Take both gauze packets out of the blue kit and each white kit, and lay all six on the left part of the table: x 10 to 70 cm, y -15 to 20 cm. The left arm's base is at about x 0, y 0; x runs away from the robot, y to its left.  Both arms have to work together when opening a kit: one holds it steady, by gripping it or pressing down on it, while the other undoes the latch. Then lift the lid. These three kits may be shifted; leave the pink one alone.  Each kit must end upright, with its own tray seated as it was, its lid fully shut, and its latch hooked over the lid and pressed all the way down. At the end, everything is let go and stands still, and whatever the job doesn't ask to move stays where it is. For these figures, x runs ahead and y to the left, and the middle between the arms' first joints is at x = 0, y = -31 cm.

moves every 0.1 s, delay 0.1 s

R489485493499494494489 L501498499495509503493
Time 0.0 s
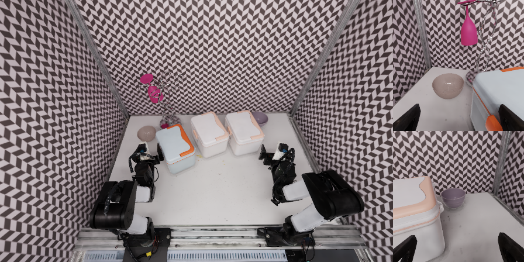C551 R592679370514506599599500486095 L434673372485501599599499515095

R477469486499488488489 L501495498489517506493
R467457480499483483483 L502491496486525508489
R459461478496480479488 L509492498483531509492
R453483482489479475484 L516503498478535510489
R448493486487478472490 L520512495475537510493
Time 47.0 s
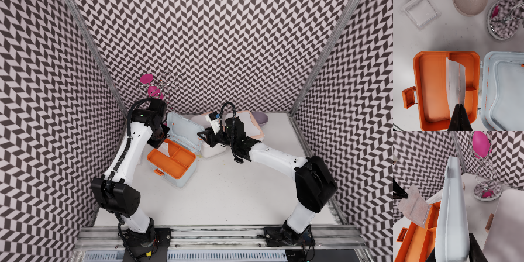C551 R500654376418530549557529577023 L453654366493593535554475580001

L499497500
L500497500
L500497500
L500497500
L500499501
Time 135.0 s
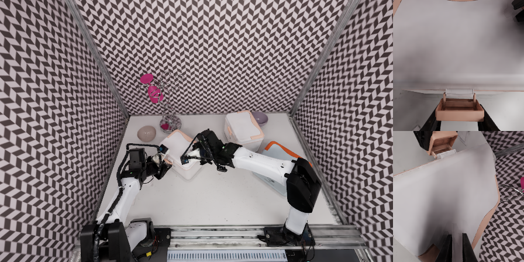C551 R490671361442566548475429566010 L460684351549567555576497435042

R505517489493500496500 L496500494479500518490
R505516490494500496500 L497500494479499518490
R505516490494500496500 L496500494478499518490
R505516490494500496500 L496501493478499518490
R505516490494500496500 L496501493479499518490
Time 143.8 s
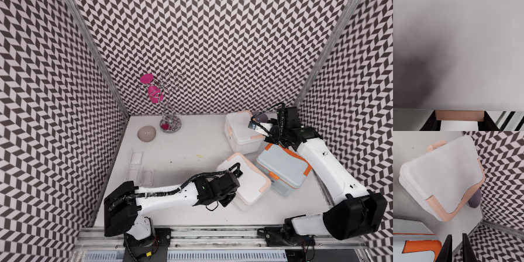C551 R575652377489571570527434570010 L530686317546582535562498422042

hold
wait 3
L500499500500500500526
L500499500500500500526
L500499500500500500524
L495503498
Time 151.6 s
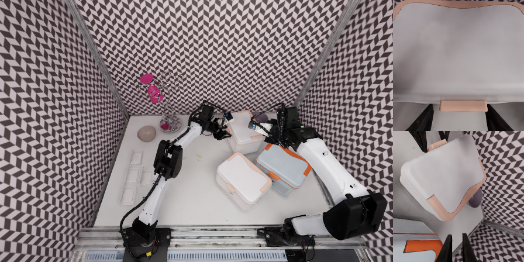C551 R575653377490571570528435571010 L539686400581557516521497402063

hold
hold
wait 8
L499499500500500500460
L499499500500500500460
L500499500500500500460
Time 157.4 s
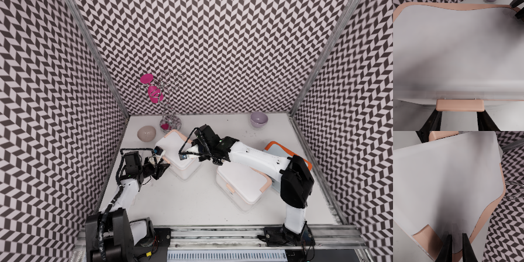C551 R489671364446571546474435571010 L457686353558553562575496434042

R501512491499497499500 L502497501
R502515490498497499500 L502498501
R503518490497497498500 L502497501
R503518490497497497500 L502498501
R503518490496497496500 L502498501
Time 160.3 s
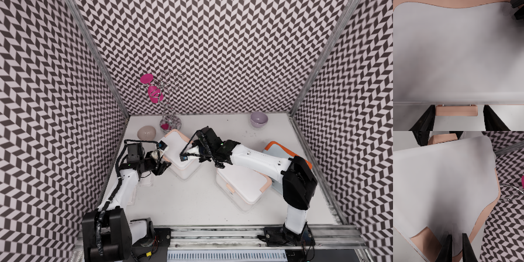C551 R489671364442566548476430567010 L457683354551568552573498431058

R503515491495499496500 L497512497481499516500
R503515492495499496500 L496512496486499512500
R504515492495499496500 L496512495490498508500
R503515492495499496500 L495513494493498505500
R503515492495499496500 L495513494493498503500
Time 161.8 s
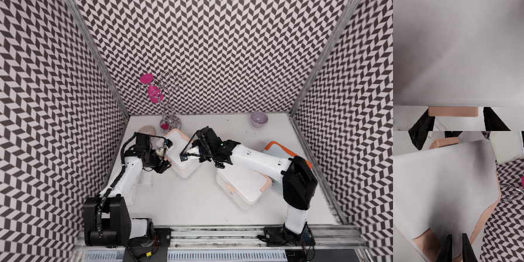C551 R489671364442566548476430568009 L457686353538585537573497432058

R503515492495499496500 L500498501
R503515492495499496500 L500499501
R503515492495499496500
R503515492495499496500
R503515492495499496500
R503515492495499496500
R503515492495499496500
R503515492495499496500
R503515492495499496500
R503515492495499496500
R503515492495499496500
R503515492495499496500 L501499501501501500460
R503515492495499496500 L501499501501500500460
R503515492495499496500 L502499500500501499460
R503515493495499496500 L501499500500500499460
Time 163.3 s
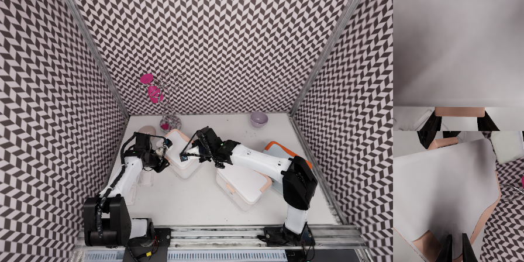C551 R489671364442566548476430568009 L456686353537585538574498432042

R503515493495499496500 L501499500500501499460
R503515493495499496500 L500499497495500504490
R503515493495499496500 L498500495489500509490
R504515493495499496500 L497499494485500513490
R504515493495499496500 L496498493483500515490
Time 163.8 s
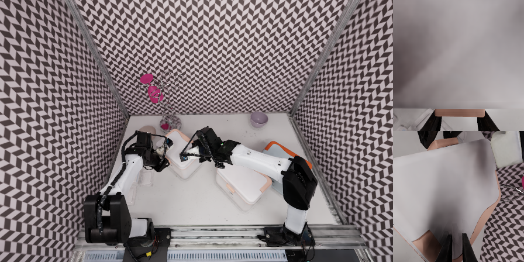C551 R489671364442566547476430568009 L456686353534588533574498432042

R504515493495499496500 L495498492483499515490
R504515493495499496500 L495497491483499515490
R504515493495499496500 L495495491484499515490
R504515493495499496500 L496494491484499515490
R504515493495499496500 L497492493489499510490
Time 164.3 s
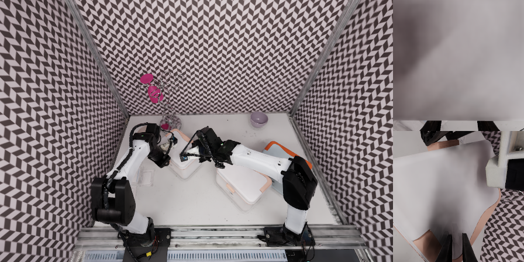C551 R489671364442566547476430568009 L455685353517598514573498432042

R504515493495499496500 L497490494494500506490
R504515493495499496500 L498491495501500499490
R504515493495499496500 L499492496506500494490
R504515493495499496500 L503492501513501488490
R504515493495499496500 L507491506520502482490
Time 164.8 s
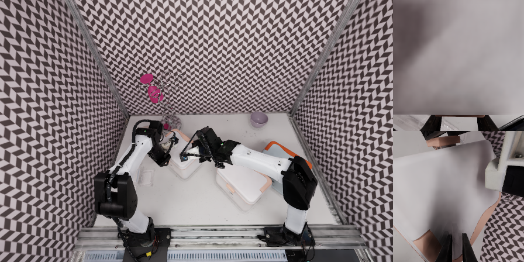C551 R489671364442566547476431568009 L454684351513599510574498432042

R504515493495499496500 L508492507522502480490
R504515493495500496500 L508493508522503480490
R504515494495500496500 L508494509522503480490
R504515494495500496500 L508494509522503481490
R504515494495500496500 L508494509522503480490
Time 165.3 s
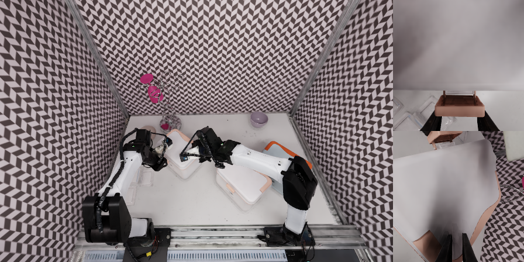C551 R489671364442566547476431568009 L454683351532589532574498433042

R504515494496500496500 L508493509522504480490
R504515494496500496500 L508492509523504480490
R504515494495500496500 L508491509523504480490
R504515494495500496500 L508490509523503480490
R504515494495500496500 L507489509524503481490
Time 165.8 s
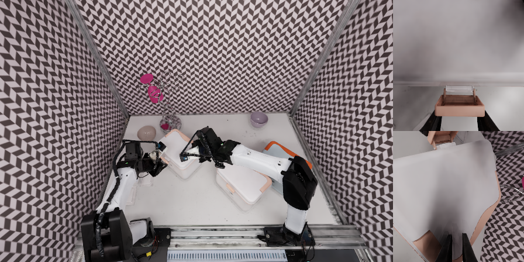C551 R489671364442566547476431568009 L454683351549571551573498432042

R504515494495500496500 L507489508524503481490
R504515494495500496500 L507488508524503481490
R504515494496500496500 L506489508523503482490
R504515494496500496500 L504488507522502483490
R504515494495500496500 L503495504517501486490
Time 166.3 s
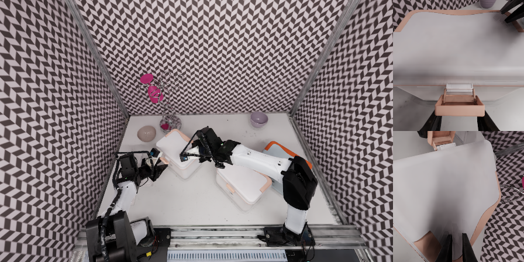C551 R489671364442566547476431568009 L455684352561546564573498432042

R504515494496500496500 L503502501512501488490
R504515494496500496500 L502501501508501492490
R504515494496500496500 L501500500505501495490
R504515494496500496500 L502498499503501496490
R504515494496500496500 L502498499502501497490
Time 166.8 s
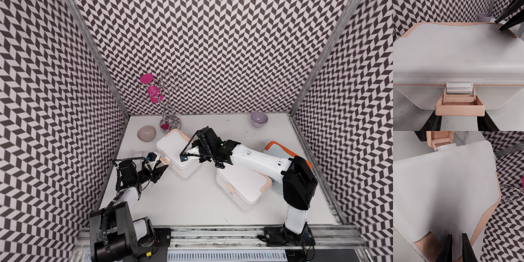C551 R489671364442566547476431568009 L455685352565532569573499431042

R504515494496500496500 L502498499501501497490
R504515494496500496500 L502498499
R504515494496500496500 L502498499
R504515494496500496500 L502498499
R504514494496500496500 L502498499
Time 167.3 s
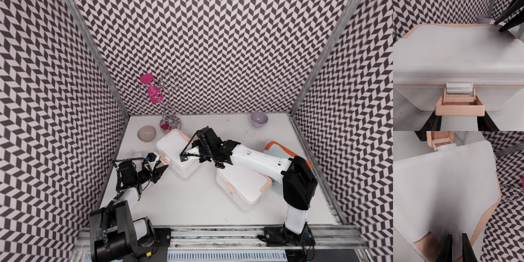C551 R489671364442566547476431568009 L455685352566530569573499431042

R504515494496500496500 L502499499
R504515494496500496500
R504515494496500496500
R504515494496500496500 L500502499
R504515494495500496500 L500503499
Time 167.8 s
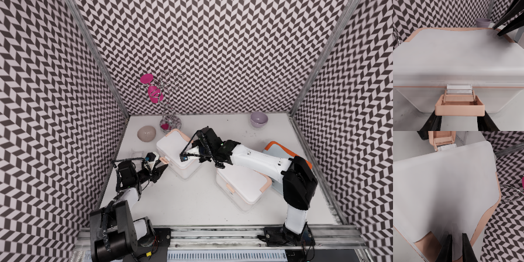C551 R489671364442566547476431568009 L455684352566528569572499431042

R504514494496500496500 L500503499
R504515494496500496500 L500503499
R504515494496500496500 L500503499499499500521
R504515494495500496500 L500503499499499500521
R504515494496500496500 L500503499499500500520
R504514494496500496500 L499504500
R504515494496500496500 L498504501
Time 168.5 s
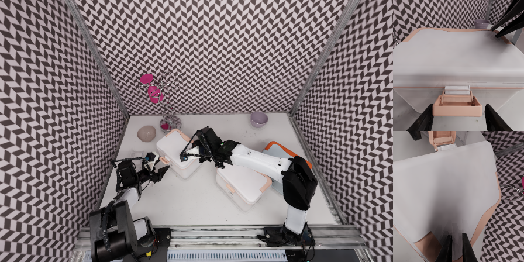C551 R489671364442566547476431568009 L456684352568528568572496430062

R504514494496500496500 L498503501500498503500
R504515494496500496500 L498503501500498503500
R504515494496500496500 L497509497491498508500
R504515494496500496500 L496514493483498514500
R504515494495500496500 L496508495480499518500
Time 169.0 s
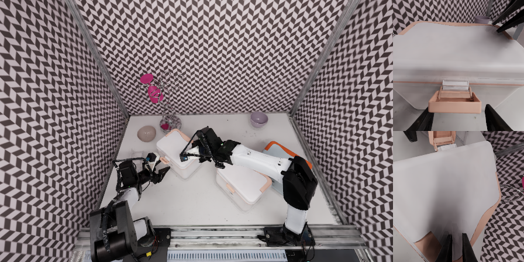C551 R489671364442566547476431568009 L456686351567533567572494431062

R504514494496500496500 L495502497481499520500
R504514494496500496500 L494503495480499519500
R504515494496500496500 L494505492480499519500
R504515494495500496500 L493504492480499519500
R504515494496500496500 L493504493480499520500
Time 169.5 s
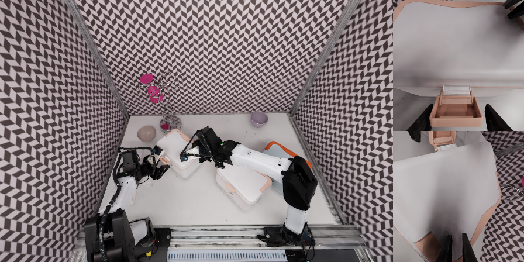C551 R489671364442566547476431568009 L456684352558559557572496431062

R504514494496500496500 L492503493479498520500
R504515494496500496500 L491502493479498520500
R504515494496500496500 L491501493480498519500
R504514494496500496500 L490501492480498519500
R504515494496500496500 L491500492480499519500
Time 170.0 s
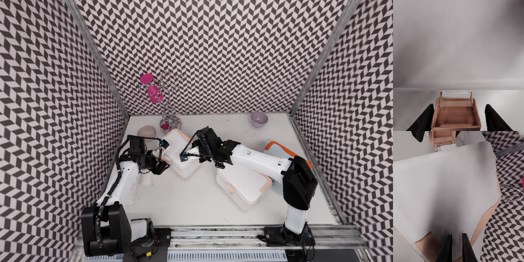C551 R489671364442566547476431568009 L456683352543581540572496431062

R504515494496500496500 L490499492480498520500
R504515494496500496500 L493497496482499518500
R504515494496500496500 L495495499484499517500
R504515494496500496500 L498496502489498512493
R504515494496500496500 L501497503493497508493
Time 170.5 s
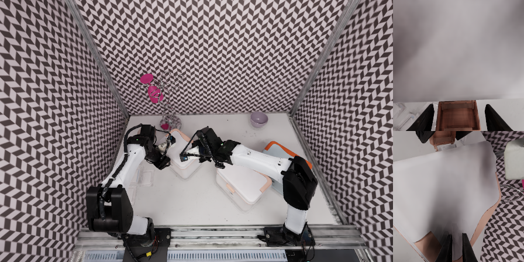C551 R489671364442566547476431568009 L456682353526594522570497429061

R504515494495500496500 L502498503495496504495
R504515494496500496500 L504497506497496503500
R504515494496500496500 L502497506498497502500
R504514494496500496500 L500497504499497502500
R504515494495500496500 L499497503
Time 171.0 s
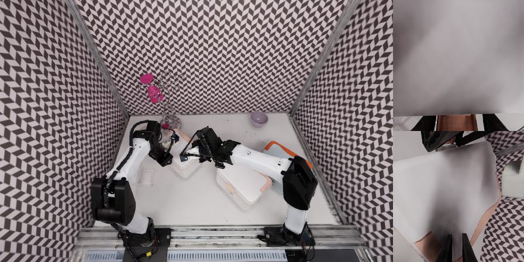C551 R489671364442566547476431568009 L458682354522596518571497430055

R504515494496500496500 L499497503
R504514494496500496500 L499496503
R504515494495500496500 L499496503
R504514494496500496500 L499497503
R504515494496500496500 L499498502
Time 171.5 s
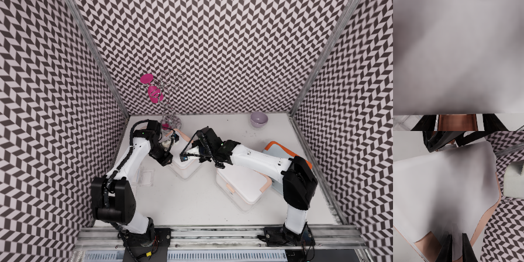C551 R489671364442566547476431568009 L458681355521596518572497431055

R504515494496500496500
R504515494495500496500
R504515494496500496500
R500497498497502499500 L500500500500500500470
R497480502498505502500 L500500500500500500471
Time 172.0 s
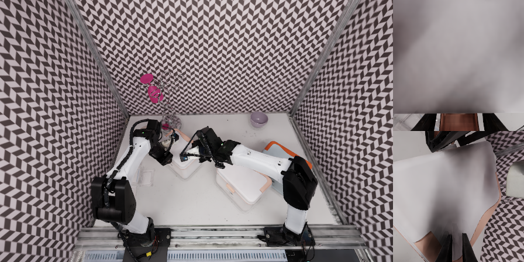C551 R489671364442566547476431568009 L457681355520596518573497431048

R499475498501509508511 L500500500500500500485
R501471497505513514511
R505470494509516520518
R507467493512518524512
R508465495513520526518 L500500500500500499506
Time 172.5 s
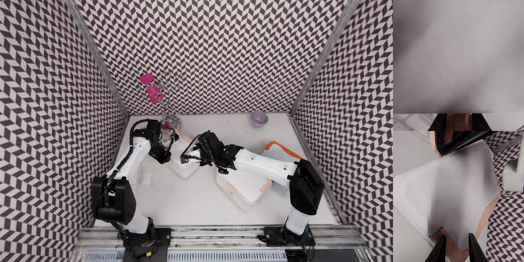C551 R491670358442564551486431571027 L457681355520596518573498431030

R506461499515522529512
R501437507521524536518
R500421511524525540513
R500413511525525543519
R502413510525525544512
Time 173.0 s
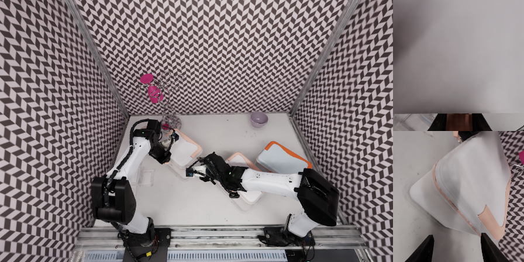C551 R497679348446555564506427568056 L457681355520596518573498431030

R501419513521520538506
R500423517517516532500
R499425519515512527500
R499430517513509524500
R498435515512507522500
